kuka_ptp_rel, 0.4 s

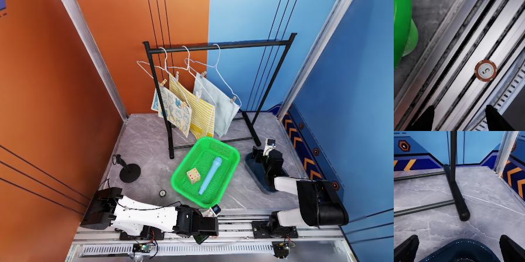R joints 1 83 21 42 9 3, 378 -323 108, 94 -14 -32, -15 -99 1, 93. L joints -94 77 46 -42 -11 -37, 8 32 60, 15 -28 -95, -83 -56 3, 61. Camera -129 54 877, 64 -1 -77, -1 -100 0

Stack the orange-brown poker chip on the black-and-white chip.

L: PTP_REL {A1 -2.29, A2 3.64, A3 2.40, A4 0.94, A5 -0.98, A6 -0.19}
L: GRIP(61.7)
